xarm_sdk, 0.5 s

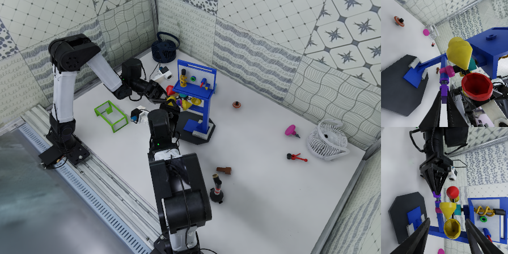R 294 26 186, 78 58 -23, 32 -5 95, 59. L 362 98 129, 19 -98 -5, -39 -13 91, 8. Camera -112 -423 856, 46 40 -79, 66 -75 0
right.set_servo_cartesian([294.4, 26.2, 186.2, 103.8, -12.7, 123.3])
right.set_gripper_position(569)
left.set_servo_cartesian([362.1, 98.3, 129.0, 93.4, -24.3, 9.6])
left.set_gripper_position(79)

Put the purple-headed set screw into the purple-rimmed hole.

right.set_servo_cartesian([294.3, 26.3, 186.3, 103.7, -12.5, 123.3])
right.set_gripper_position(576)
left.set_servo_cartesian([363.8, 92.7, 129.0, 93.4, -24.4, 9.8])
left.set_gripper_position(0)
